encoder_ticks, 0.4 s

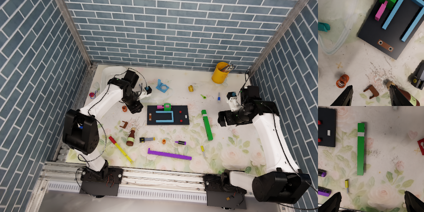R joints 1 75 71 -70 -3 -11, 267 -294 194, 28 6 -96, 21 -98 0, 92. L joints -18 99 80 -58 9 34, 340 171 131, 16 -21 -96, -80 -60 0, 56. Camera -107 35 911, 51 2 -86, 7 -100 2
2055,2899,2861,1249,2010,1917,92,1842,3172,2959,1386,2145,2439,56

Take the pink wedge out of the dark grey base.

2055,2899,2861,1249,2010,1917,92,1788,3343,3101,1392,2182,2602,39
